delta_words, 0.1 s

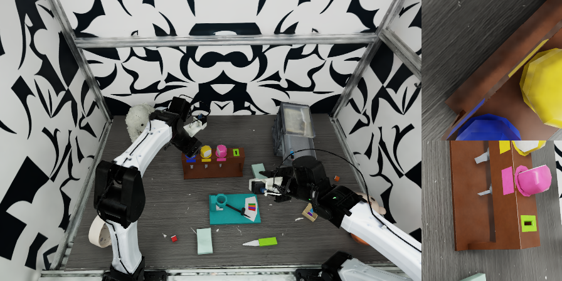R 168 673 390, -57 58 59, 4 -69 72, 29. L -77 723 549, 24 92 30, 74 2 -67, 62. Camera 889, 0 78 63, 100 0 0

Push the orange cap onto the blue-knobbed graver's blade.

R right 0 tipaway 0 open 1 L down 17 away 2 tipnear 2 tipleft 1 close 1
